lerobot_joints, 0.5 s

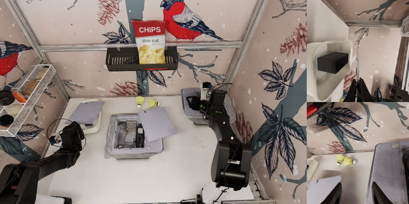R joints -10 94 69 -2 -34 11, 487 -307 237, 83 40 -38, 23 -88 -41, 45. L joints -6 82 29 36 -27 -99, 398 335 160, 90 37 -25, 23 10 97, 4. Camera -125 -85 900, 67 -1 -74, -3 -100 -1
{"right_j1.pos": -10.5, "right_j2.pos": 93.6, "right_j3.pos": 69.4, "right_j4.pos": -2.2, "right_j5.pos": -33.8, "right_j6.pos": 10.8, "right_grip.pos": 50, "left_j1.pos": -6.4, "left_j2.pos": 81.5, "left_j3.pos": 28.5, "left_j4.pos": 36.4, "left_j5.pos": -27.4, "left_j6.pos": -99.2, "left_grip.pos": 4}

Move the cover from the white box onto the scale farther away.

{"right_j1.pos": -7.5, "right_j2.pos": 94.2, "right_j3.pos": 64.3, "right_j4.pos": 8.0, "right_j5.pos": -43.1, "right_j6.pos": 22.3, "right_grip.pos": 50, "left_j1.pos": -3.7, "left_j2.pos": 77.6, "left_j3.pos": 37.1, "left_j4.pos": 31.8, "left_j5.pos": -2.6, "left_j6.pos": -97.0, "left_grip.pos": 0}
